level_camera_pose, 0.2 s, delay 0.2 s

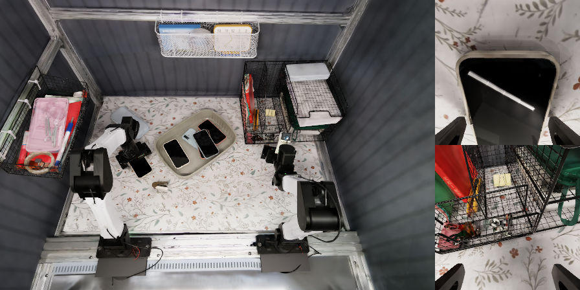R 283 914 517, 9 50 86, 99 7 -14, 89. L -348 973 472, -1 100 -2, 81 2 59, 88. Camera 992, 2 87 50, 100 -2 0
R571729379509550586599507486089 L413743368499600498581502559088

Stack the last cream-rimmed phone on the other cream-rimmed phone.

L418723370498600500581501559088
